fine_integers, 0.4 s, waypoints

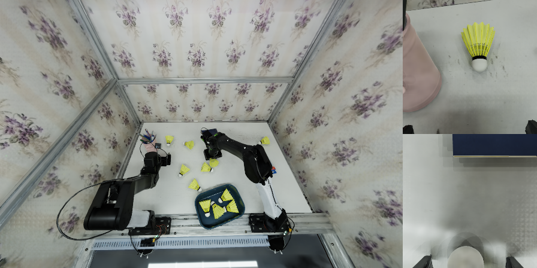R 379 -33 19, 12 1 -99, 23 -97 1, 57. L 380 300 78, 88 2 -47, -2 -100 -9, 89. Camera -58 53 791, 65 -2 -76, -2 -100 1
37917,-3315,1945,-31134,-3706,-1898,5727,37960,29977,7754,-26325,1076,-15812,8940

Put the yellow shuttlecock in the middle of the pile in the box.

37896,-3302,1904,-31134,-3707,-1898,1802,37968,29975,7769,-26322,1077,-15817,8940
